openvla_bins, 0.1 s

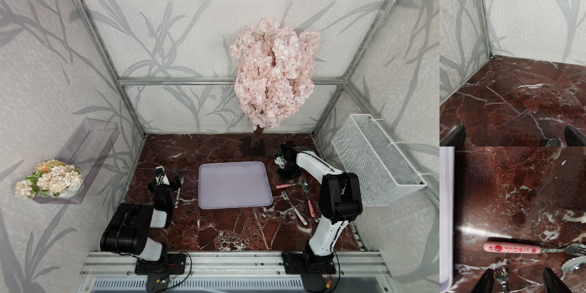R 341 170 928, 10 58 81, 94 -32 12, 45. L -274 140 888, -28 -62 73, 96 -23 18, 94. Camera 890, -1 -64 -77

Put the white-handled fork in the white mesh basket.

127 129 125 121 128 126 123 128 128 128 128 128 128 255
